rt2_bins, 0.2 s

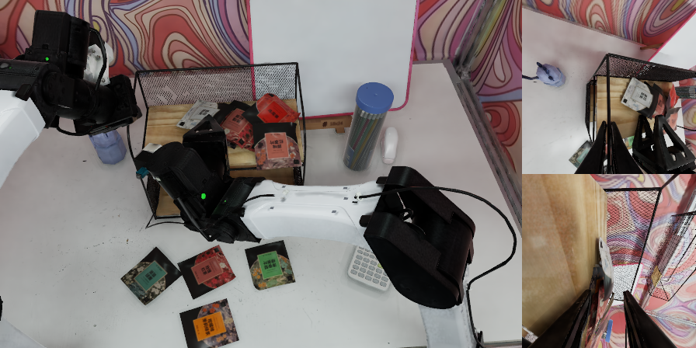R 381 57 197, 97 -5 -23, 23 2 97, 43. L 399 183 241, 52 -32 -79, -1 -93 37, 4. Camera -120 -1 790, 57 -3 -82, -6 -100 -1

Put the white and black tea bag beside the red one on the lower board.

0 128 128 128 128 128 128 137 128 128 128 128 128 128 255
